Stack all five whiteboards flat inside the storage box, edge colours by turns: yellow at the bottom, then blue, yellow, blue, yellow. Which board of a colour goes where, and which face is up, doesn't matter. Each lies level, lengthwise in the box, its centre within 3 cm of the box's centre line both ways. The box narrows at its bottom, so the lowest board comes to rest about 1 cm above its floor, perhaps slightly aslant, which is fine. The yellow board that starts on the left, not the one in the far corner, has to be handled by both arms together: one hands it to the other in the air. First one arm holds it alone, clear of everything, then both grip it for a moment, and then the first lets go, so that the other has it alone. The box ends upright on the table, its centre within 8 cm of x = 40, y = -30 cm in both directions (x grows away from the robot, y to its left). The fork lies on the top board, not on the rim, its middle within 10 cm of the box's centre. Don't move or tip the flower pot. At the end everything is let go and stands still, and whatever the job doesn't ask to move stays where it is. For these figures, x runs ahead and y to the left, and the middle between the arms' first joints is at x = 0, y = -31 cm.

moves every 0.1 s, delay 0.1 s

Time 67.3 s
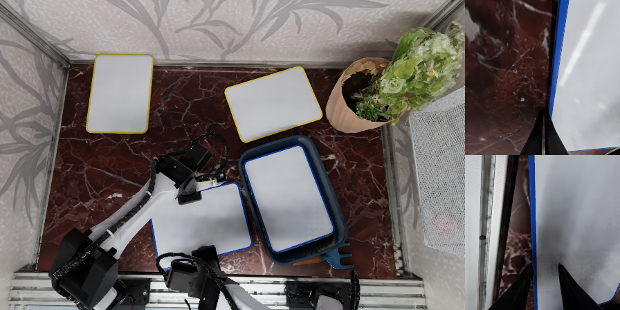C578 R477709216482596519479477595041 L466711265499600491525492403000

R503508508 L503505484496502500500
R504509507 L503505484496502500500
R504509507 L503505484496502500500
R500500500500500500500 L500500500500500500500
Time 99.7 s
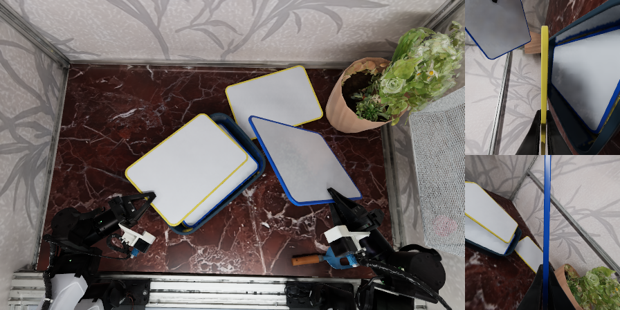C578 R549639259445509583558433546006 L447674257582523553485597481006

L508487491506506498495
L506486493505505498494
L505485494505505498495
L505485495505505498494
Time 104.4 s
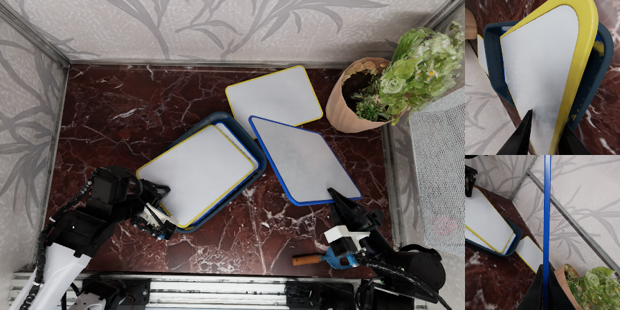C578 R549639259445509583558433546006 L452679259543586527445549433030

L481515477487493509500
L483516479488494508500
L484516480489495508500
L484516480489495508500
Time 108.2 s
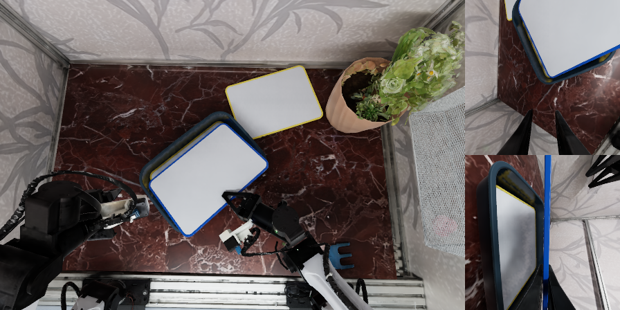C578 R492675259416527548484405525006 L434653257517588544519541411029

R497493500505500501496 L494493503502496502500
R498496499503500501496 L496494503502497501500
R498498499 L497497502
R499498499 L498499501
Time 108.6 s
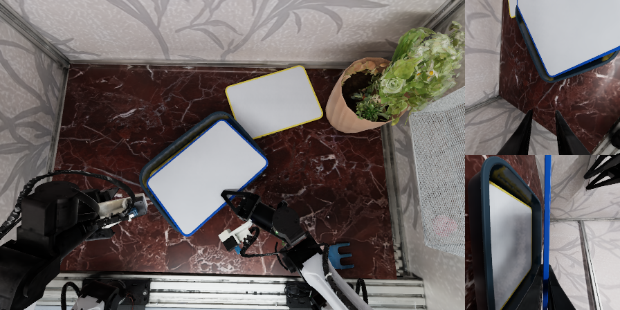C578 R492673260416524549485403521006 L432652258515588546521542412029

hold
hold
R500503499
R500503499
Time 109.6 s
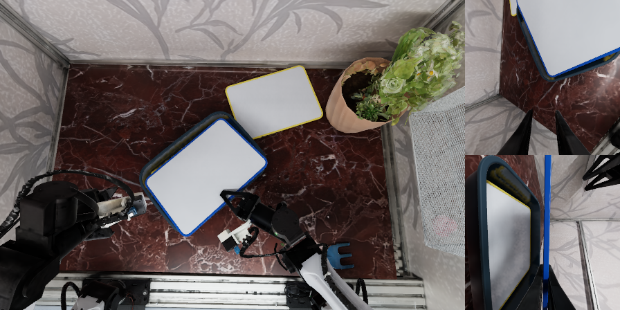C578 R491674260416523549485403520006 L432651258514588546522543412029

R492534513497502496496
R492528513499502498496
R492518513
R493505512504501502496
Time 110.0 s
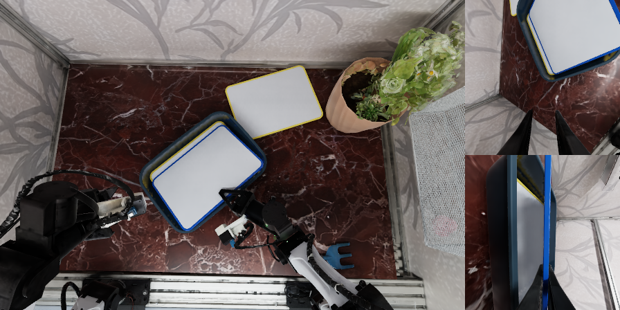C578 R489687262418531548480406526006 L432651258514588546522543412029

R495505509
R497503506499501498514
R499502504495501495500
R500502502489501490511
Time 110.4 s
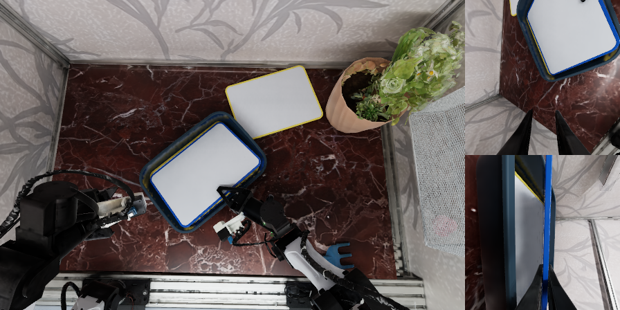C578 R488688264418528550482405524013 L432651258514588546522543412029

R503503498483501486500
R505505495478500482508
R507513491473500478508
R511526487467500474508
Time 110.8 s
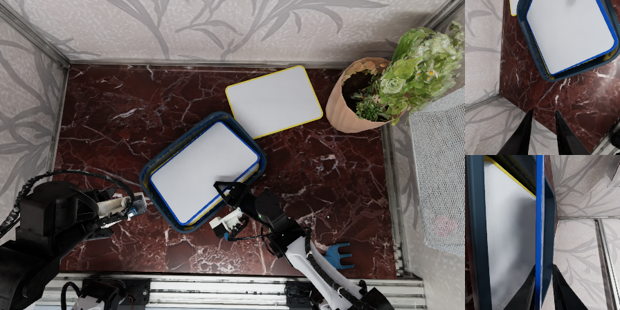C578 R486683267421540547473409533026 L432651258514588546522543412029

R514533482464500471500
R517537479461501469500
R518540477459501467500
R521540474461501468500
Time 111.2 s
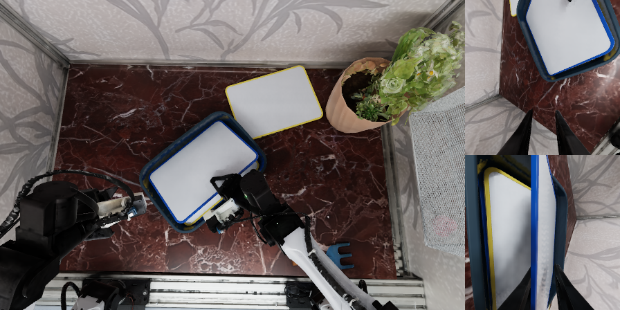C578 R485684269430562535458424551029 L432651258514588546522542412029

R524534471464501471500
R527517467471501477500
R527502466477501482500
R527489465481500486500
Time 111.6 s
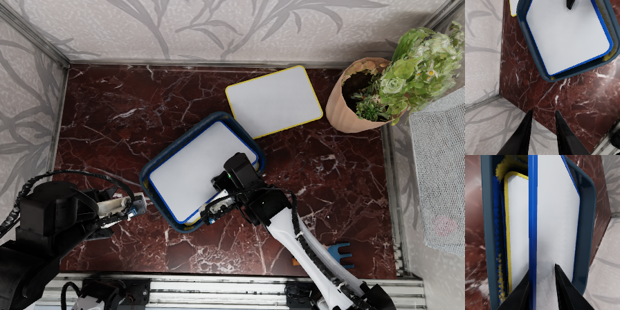C578 R486688267445581519446448566030 L432651258514588546522542412029

R524478468485500489500
R519479473489500492500
R516483478491500495500
R514493480492500495500
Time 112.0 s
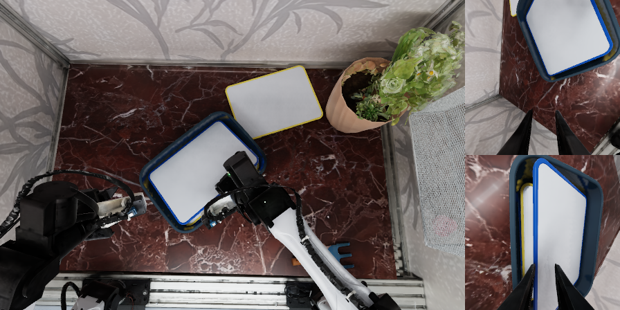C578 R489683264450585513444456570030 L432651258514588546522542412029

R513500480491500495500
R513502481491500495500
R512501482491500495500
R511501483492500495500
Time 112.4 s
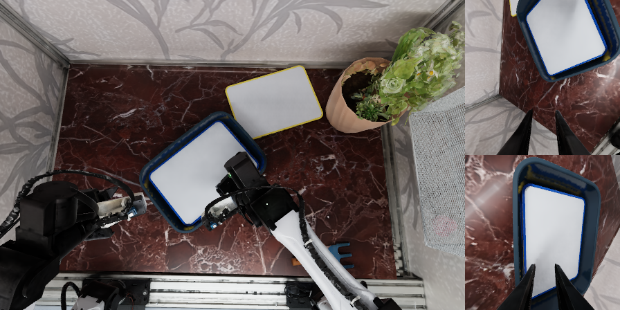C578 R490682263450586512443457570030 L432651258514588546522542412029

R510500486493500496500
R508501488494500497500
R506502491495500498500
R504502494497500499500
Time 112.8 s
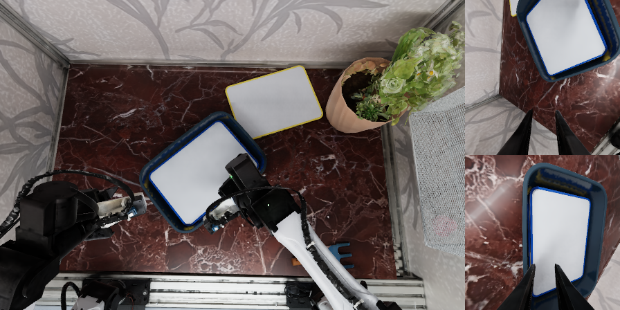C578 R492682260453588509442462572030 L432651258514588546522542412029

R501501497
hold
hold
hold
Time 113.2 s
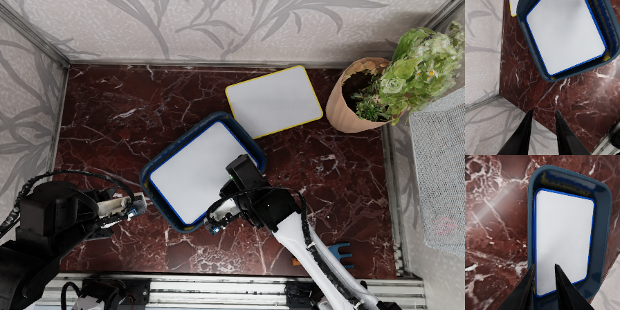C578 R493682259454588507442464573030 L432651258514588546522542412029

hold
R504497505500501500500
R508494510500502499500
R517488522500504498500
R526484533500506498500
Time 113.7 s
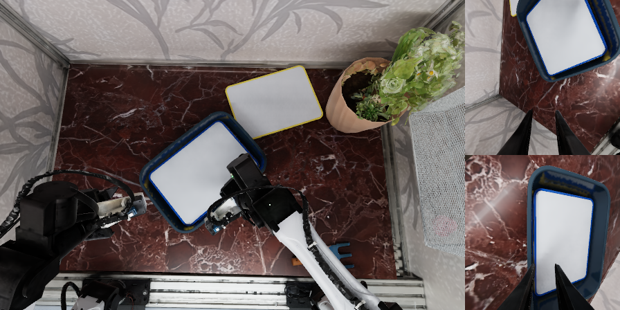C578 R494679261453588508443463573030 L432651258514588546522542412029

R537488543498509496506
R544497546496509494506
R547509547493510493506
R549516547493509493500
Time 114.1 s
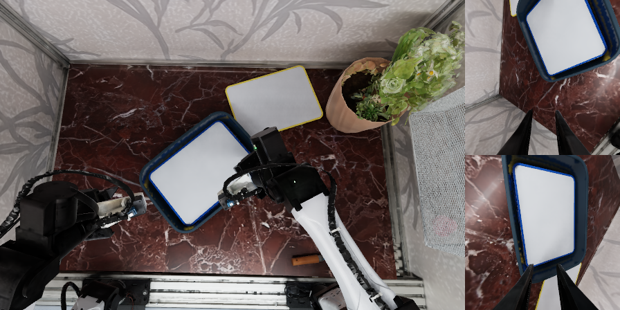C578 R505672276455588516451461578036 L432651258514588546522542412029

R548524547493509493500
R548529547493509494500
R546537546493509494500
R546542546493509494500
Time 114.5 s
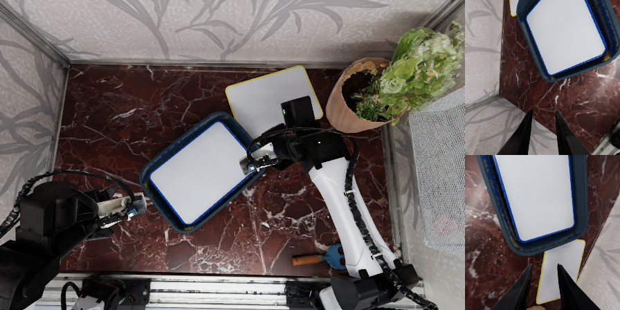C578 R522675295460590519461465585037 L432651258514588546522542412029

R544549544494509494505
R543553543494509494505
R538554537494508494500
R534553534495507495500
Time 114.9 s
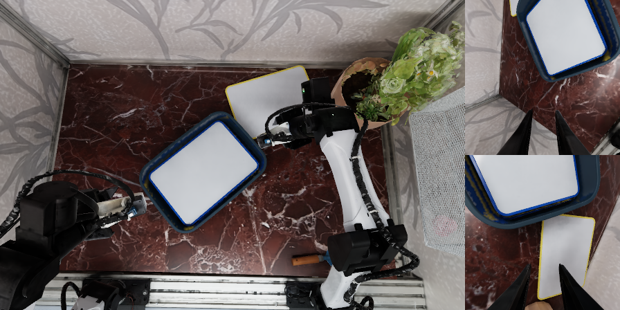C578 R535687310464591519470469590042 L432651258514588546522542412029

R526545523496505495500
R520537517497503496500
R513526510498502496500
R508519507498501497500
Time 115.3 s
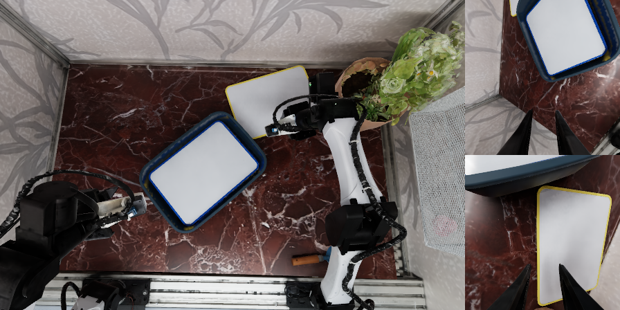C578 R540696315466592519473472592042 L432651258514588546522542412029

R507517503498501497500
R506517502498500497500
R506519500497500497500
R507519500497501497500
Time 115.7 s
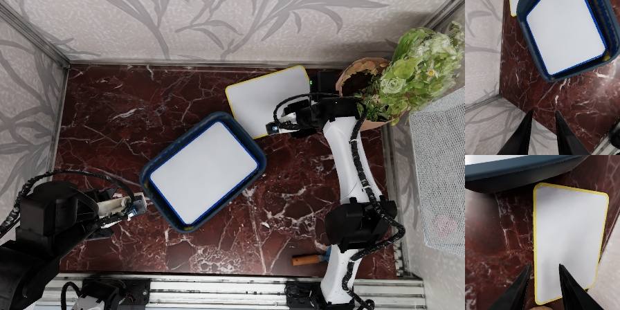C578 R541695317467592520473471592042 L432651258514588546522542412029

R506517500497501497500
R505512500498501498500
R503506500
hold
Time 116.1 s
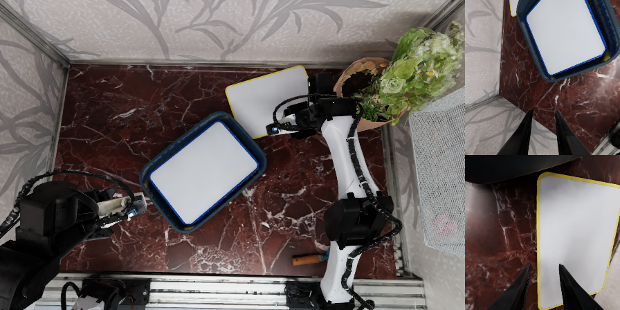C578 R542700316469593517473474593042 L432651258514588546522542412029

hold
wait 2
R499505500498500500500
R499513500497500499500
R500522501495500499500
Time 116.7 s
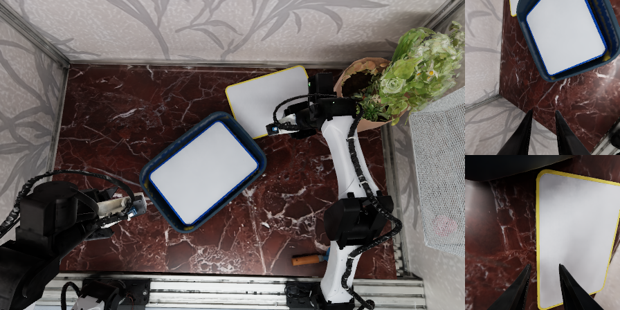C578 R542701317469594518473474593042 L432651258514588546522542412029

R500529500494500498500
R500526499495500499500
R500522497496500499500
R500515497
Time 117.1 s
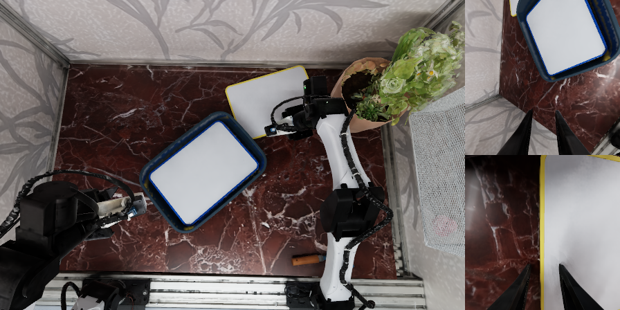C578 R543709317470595513473479594042 L432651258514588546522542412029

R500520496
R499519499
R498518502
R494515511500502500500
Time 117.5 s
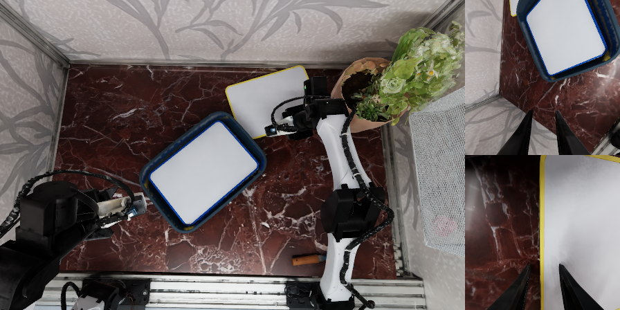C578 R543709317470595513473478594042 L432651258514588546522542412029

R490513520502504502500
R486512522502508504495
R485512520502511506495
R482513518502513508500
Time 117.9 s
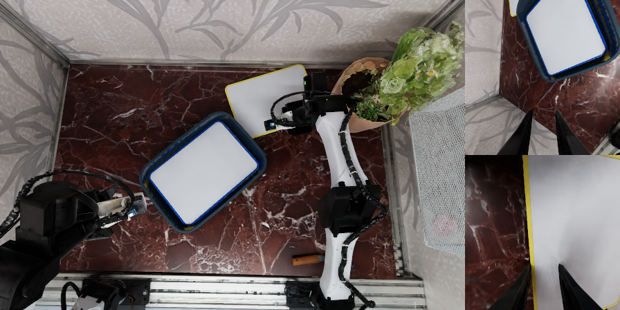C578 R542709322470594517477475594039 L432651258514588546522542412029

R479513519503514509500
R476514521504514511500
R475516522504514511500
R475517520504512510500
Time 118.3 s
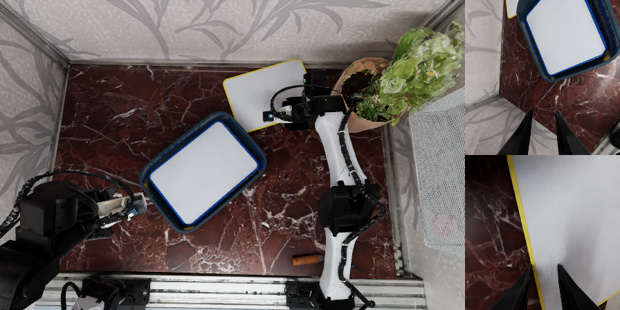C578 R541708327467591526493471595038 L432651258514588546522542412029

R477519516503508508500
R481521516503505505494
R485519513502503503494
R488520512501502502500
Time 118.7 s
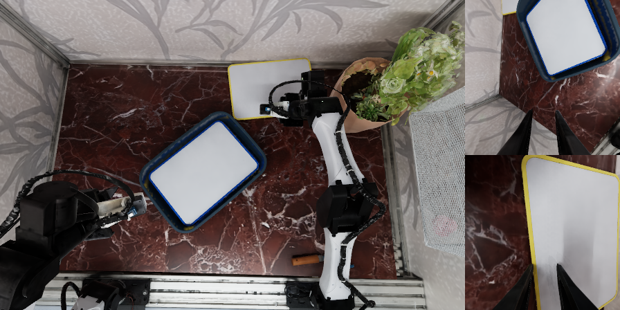C578 R538708332464587533503466594034 L432651258514588546522542412029

R490520511
R491520508
R492518506500501500500
R493518509
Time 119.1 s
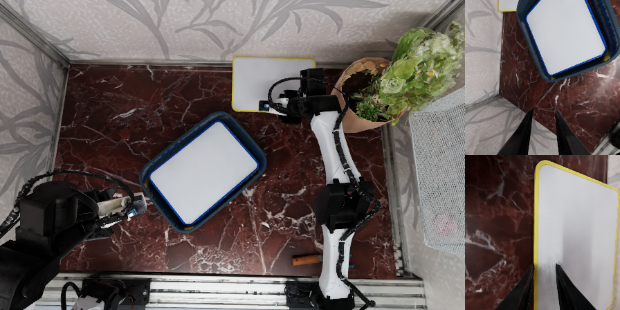C578 R537708335463586534504465593032 L432651258514588546522542412029

R493518509
R493518509
R493517509
R493517509
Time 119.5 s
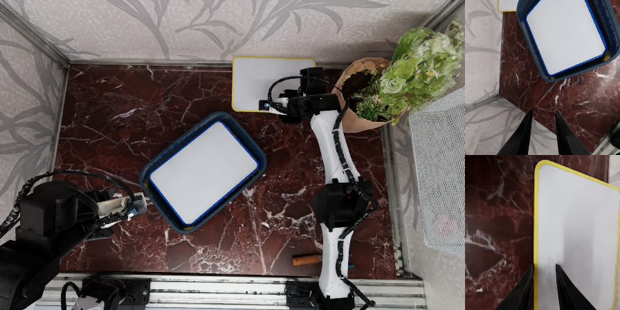C578 R537708335463587533504466594032 L432651258514588546522542412029

R493517509
R500500500500500500500
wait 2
R497501500
R496501500
R497501500
R497501500
R498501500
R498501500
R500504500
R502508501
R505513503500501499500
R506517506
R506513513504501498500
R508510520507501498500
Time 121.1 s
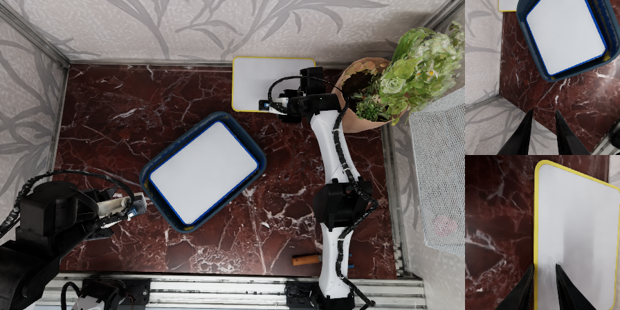C578 R537708335463587533504466594032 L432651258514588546522542412029

R508496527513501499500
R508482534519501499500
R507465537524501499500
R506447540528501499500
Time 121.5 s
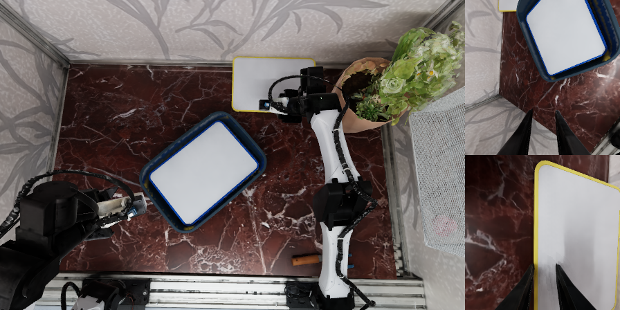C578 R537708335462586533504466594032 L432651258514588546522542412029

R505433542531501499500
R505419543534501499500
R505412543536501499500
R505407544538501498500
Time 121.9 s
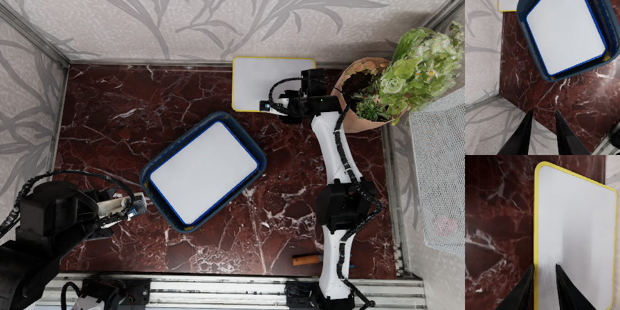C578 R537707335462585536504463593032 L432651258514588546522542412029

R504410544538502498500
R503418544538502497500
R502428544538502497500
R501435544537502497500
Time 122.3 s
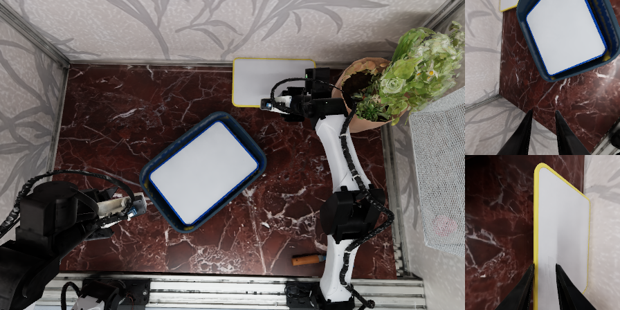C578 R538699336463582544504454589032 L432651258514588546522542412029

R500439544538502497500
R499440545540502497500
R500441545543502497495
R500441544545503497495
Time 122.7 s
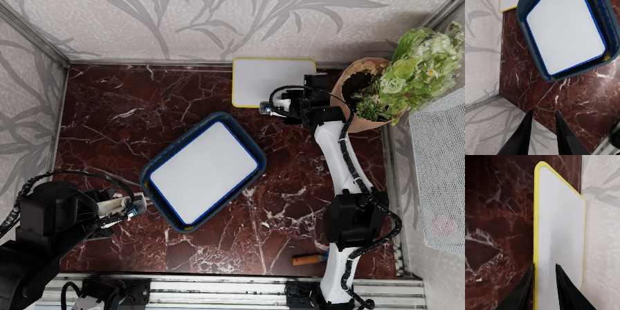C578 R537700335464579550503447585032 L432651258514588546522542412029

R500440540545503498489
R500436538544503499492
R500431537543502499485
R500427534540502500489
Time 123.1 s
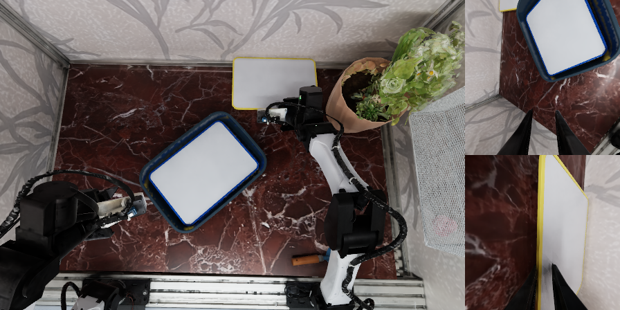C578 R537707335467571562502434575021 L432651258514588546522542412029

R499425532537502500486
R499428531534502500488
R495424529533502500484
R491419526533502500485
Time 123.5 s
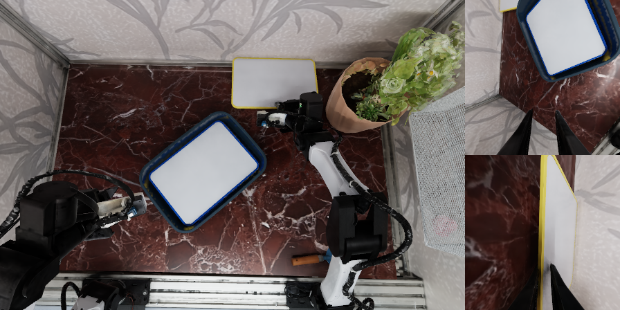C578 R537704335466565569502428569016 L432651258514588546522542412029

R483407517534501500485
R476398508535499501487
R470402487530495502490
R466419463520490502495
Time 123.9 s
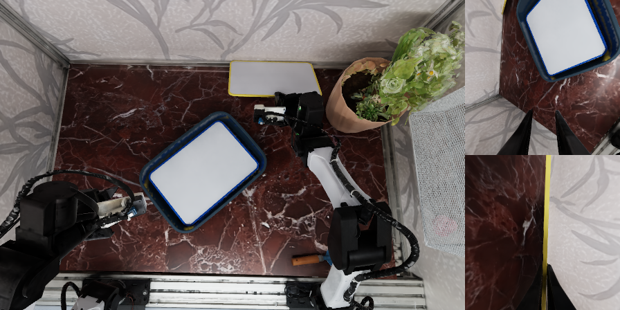C578 R533688337468548582501414551006 L432651258514588546522542412029

R464427449517485502500
R464422444518482504500
R462423439520480505496
R460426437521478506496
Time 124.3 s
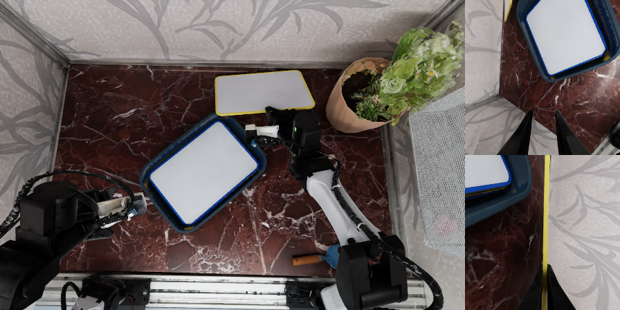C578 R524679320458546578495413549006 L432651258514588546522542412029

R457435434521477507496
R456443434521477508496
R457452432521477508496
R458458433521477509496
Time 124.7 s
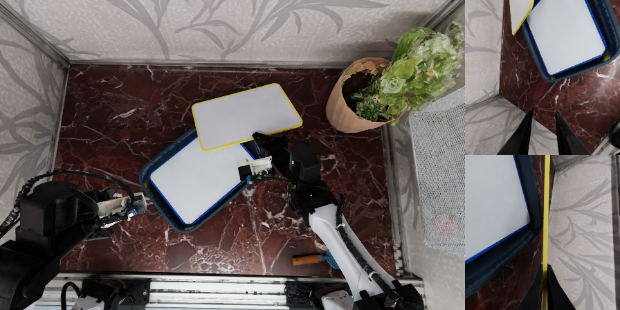C578 R513674297442541570489411544006 L432651258514588546522542412029

R459467433521477509496
R460479432519477509496
R463489436517479508496
R467495442515481508496
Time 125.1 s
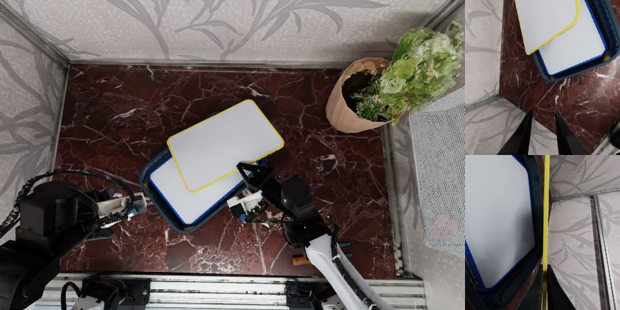C578 R501674276427532560484406532006 L432651258514588546522542412029

R474494456512485508496
R481494466510488507496
R488488480507492507496
R492484490506495507496
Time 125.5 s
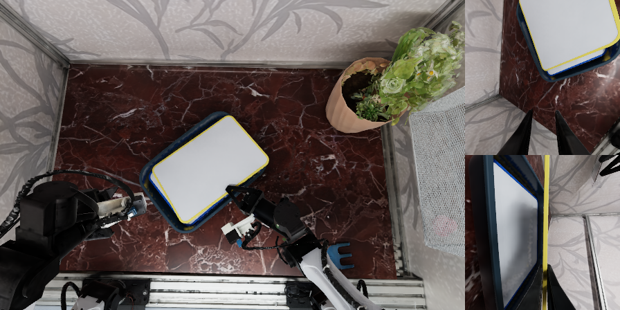C578 R495679263419528551482405524006 L432651258514588546522542412029

R494475498508497508496
R494470501510498508496
R494469501510498508496
R494469501510498508496
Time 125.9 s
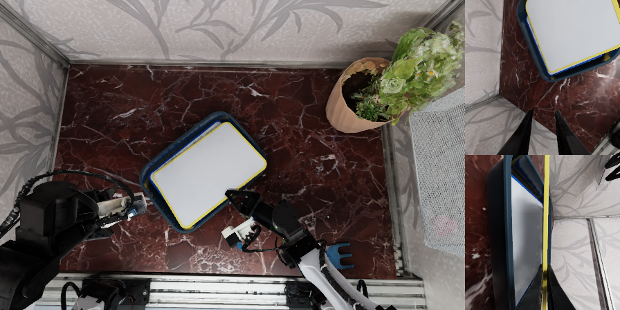C578 R494682261418530549481405526006 L432651258514588546522542412029

R494471501509498508496
R495473501509498507496
R496477501508499506496
R498482501506499504496
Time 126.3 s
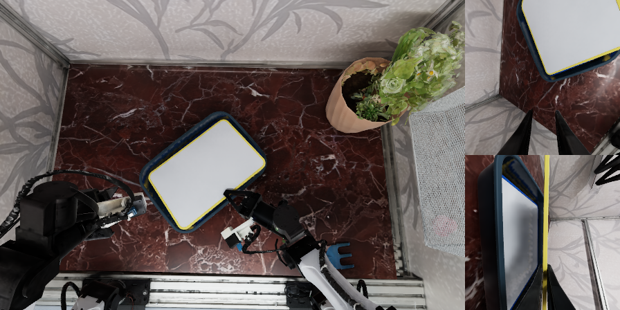C578 R493678261416524549485404522006 L432651258514588546522542412029

R499489501504500502496
R500497501
hold
R501503501
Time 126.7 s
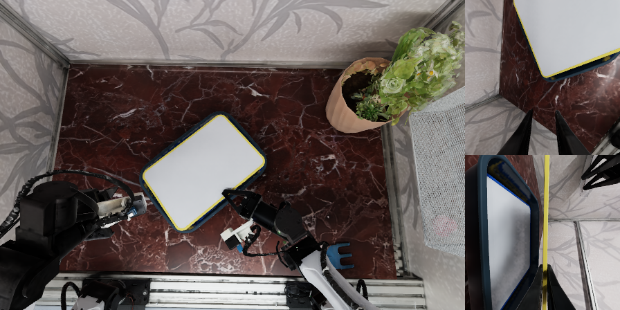C578 R493673261415519549488402517006 L432651258514588546522542412029

R501503501
R501503501
R501503501
R501503501
R501503501
R501503501
R500502501
R500502501
R500502500
R500502500
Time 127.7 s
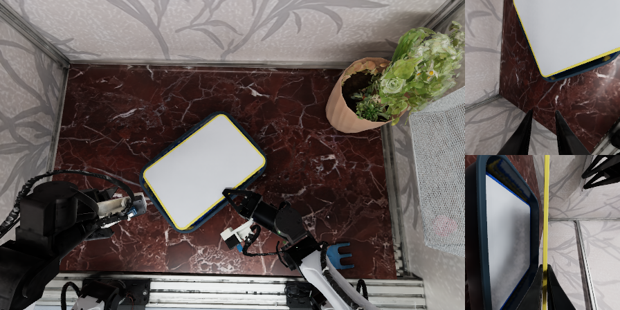C578 R493674261415519550488402517006 L432651258514588546522542412029

R500502500
R500510500498499499496
R500517500
R499528501497498499496
R499534502498497499496
R498529502
